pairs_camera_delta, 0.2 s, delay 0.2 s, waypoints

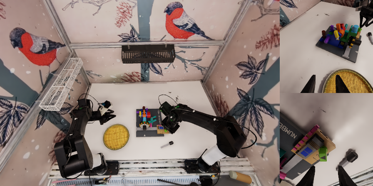R 188 252 830, -7 65 76, 71 56 -41, 35. L -176 139 796, 77 2 64, 46 68 -58, 32. Camera 883, -1 -64 -77

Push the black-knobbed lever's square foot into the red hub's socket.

R: position x=+6 y=+18 z=-24 rotation rx=-4.9 ry=+1.4 rz=+12.0 grip=+1 | L: position x=+0 y=+0 z=+0 rotation rx=+0.1 ry=-0.1 rz=+0.0 grip=-1
